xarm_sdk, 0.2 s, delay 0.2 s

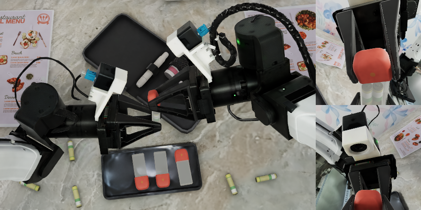R 255 -7 219, -11 97 -23, 78 -6 -62, 28. L 233 1 177, 0 -100 1, -90 1 44, 25. Camera 3 -4 850, 36 0 -93, 0 -100 0
right.set_servo_cartesian([255.5, -6.8, 219.5, -109.8, -48.4, 21.7])
right.set_gripper_position(262)
left.set_servo_cartesian([232.8, 1.0, 177.1, 88.4, -63.6, 1.3])
left.set_gripper_position(232)

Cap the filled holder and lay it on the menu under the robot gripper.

right.set_servo_cartesian([243.8, -10.9, 215.4, -101.7, -54.2, 15.7])
right.set_gripper_position(0)
left.set_servo_cartesian([246.9, 4.9, 174.0, 89.5, -62.8, 3.7])
left.set_gripper_position(0)
